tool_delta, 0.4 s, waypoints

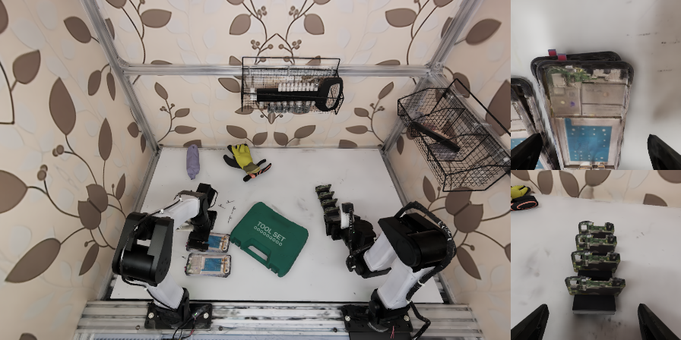R 308 855 470, -15 37 92, 99 0 16, 82. L -188 867 394, 0 100 0, 13 0 99, 96. Camera 899, 0 77 63, 100 1 0

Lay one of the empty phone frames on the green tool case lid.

R500501500500500500499 L503500509500500500500
